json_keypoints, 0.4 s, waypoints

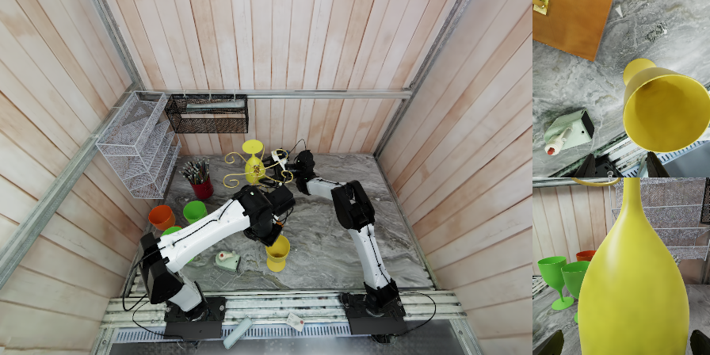R 456 78 205, -9 99 6, 99 10 -5, 91. L 172 66 211, 10 -8 -99, -56 -83 1, 36. Camera -124 66 882, 63 -1 -78, -2 -100 0
{"right": {"points": [466.9, -41.3, 198.0, 400.5, 72.6, 207.2, 510.6, 83.4, 202.0]}, "left": {"points": [160.0, 74.7, 330.3, 156.3, 42.3, 211.4, 188.1, 88.8, 211.1]}}

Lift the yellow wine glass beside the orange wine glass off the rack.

{"right": {"points": [468.7, -18.0, 193.6, 402.1, 96.2, 201.7, 513.5, 106.6, 196.8]}}
